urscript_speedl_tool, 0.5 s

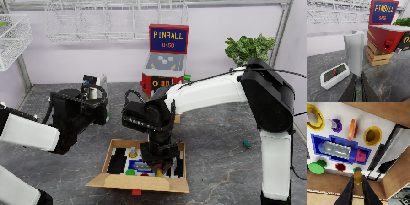R 13 614 512, -1 100 0, 98 1 18, 20. L -167 500 702, 34 18 92, 94 1 -34, 8. Camera 678, 0 58 81, 100 0 0

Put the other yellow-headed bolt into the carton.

speedl(in_tool([-0.001, -0.001, 0.004, 0.00, 0.00, 0.00]), a=5) # right
rq_move(231) # right
speedl(in_tool([0.000, 0.000, 0.000, 0.00, 0.00, 0.00]), a=5) # left
rq_move(255) # left
